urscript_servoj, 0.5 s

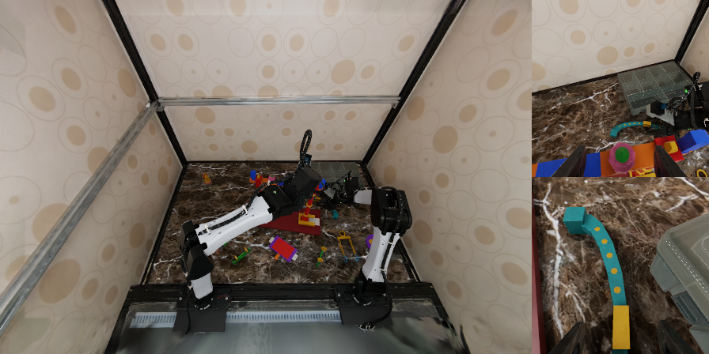R joints -5 121 67 -9 -44 -56, 448 -236 25, 41 66 -63, 87 -50 4, 57. L joints -59 101 103 -34 -36 -19, 332 -76 347, 84 -32 -43, -35 -94 0, 53. Camera -126 71 897, 65 -2 -76, -2 -100 0
servoj([-0.0864, 2.1060, 1.1689, -0.1520, -0.7754, -0.9799]) # right
rq_move(95) # right
servoj([-1.0310, 1.7548, 1.7979, -0.5860, -0.6223, -0.3372]) # left
rq_move(107) # left

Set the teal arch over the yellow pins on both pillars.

servoj([-0.0626, 2.1369, 1.1837, -0.1155, -0.7360, -0.9564]) # right
rq_move(93) # right
rq_move(104) # left
